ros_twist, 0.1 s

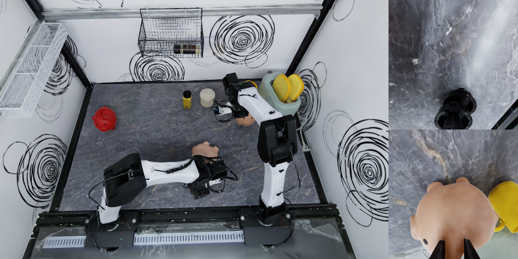R 452 -259 122, 30 -34 -89, 95 6 30, 22. L 115 -37 29, 0 3 -100, -95 -32 0, 1. Camera -109 -23 915, 51 -1 -86, -3 -100 0

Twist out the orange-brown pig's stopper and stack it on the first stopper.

right_twist: {linear: {x: -0.001, y: -0.001, z: -0.017}, angular: {x: 0.00, y: 0.00, z: 0.00}}
right_gripper: {position: 0.000}
left_twist: {linear: {x: 0.000, y: 0.000, z: -0.008}, angular: {x: 0.00, y: 0.00, z: 0.00}}
left_gripper: {position: 0.000}
